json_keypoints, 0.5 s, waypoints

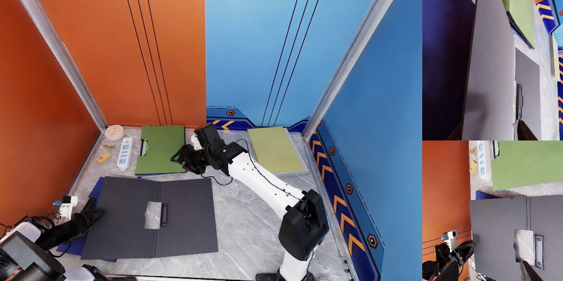R 354 59 237, 25 75 -61, -2 -63 -78, 55. L 220 364 89, 65 -55 -52, 10 -62 78, 44. Camera -56 -40 835, 65 -2 -76, -2 -100 1
{"right": {"points": [323.9, -31.1, 310.0, 355.0, 82.6, 266.4, 353.7, 35.5, 207.6]}, "left": {"points": [142.3, 430.3, 152.0, 223.6, 344.3, 114.2, 217.2, 384.4, 64.2]}}

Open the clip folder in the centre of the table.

{"right": {"points": [357.8, -120.0, 320.7, 390.0, -34.2, 234.5, 395.7, -102.6, 202.0]}, "left": {"points": [136.7, 483.5, 109.4, 217.2, 397.0, 72.8, 215.0, 435.2, 26.7]}}
